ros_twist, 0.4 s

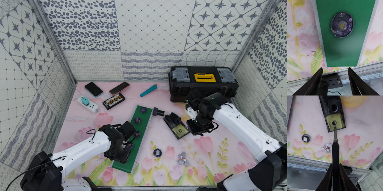R 238 -189 187, 4 -1 -100, 27 -96 2, 14. L 155 176 85, 0 1 -100, -35 -94 -1, 58. Camera -111 59 887, 64 0 -77, 0 -100 0

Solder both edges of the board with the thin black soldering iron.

right_twist: {linear: {x: 0.032, y: 0.007, z: -0.034}, angular: {x: -0.01, y: 0.01, z: 0.00}}
right_gripper: {position: 0.000}
left_twist: {linear: {x: 0.000, y: 0.000, z: 0.000}, angular: {x: 0.00, y: 0.00, z: 0.00}}
left_gripper: {position: 0.057}
